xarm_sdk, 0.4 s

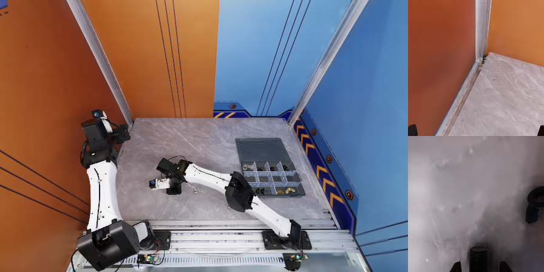R 224 232 27, -1 36 -93, 99 14 4, 33. L 358 455 338, 84 34 -43, 38 -93 -1, 95. Camera -123 56 875, 65 0 -76, 0 -100 0
right.set_servo_cartesian([223.8, 231.5, 27.1, 177.4, -21.2, 99.0])
right.set_gripper_position(296)
left.set_servo_cartesian([358.5, 455.4, 338.1, -179.3, -64.7, 21.6])
left.set_gripper_position(843)

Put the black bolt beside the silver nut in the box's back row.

right.set_servo_cartesian([221.9, 235.3, 15.8, 177.6, -21.0, 99.0])
right.set_gripper_position(297)
left.set_servo_cartesian([358.4, 455.5, 338.4, -179.2, -64.6, 21.5])
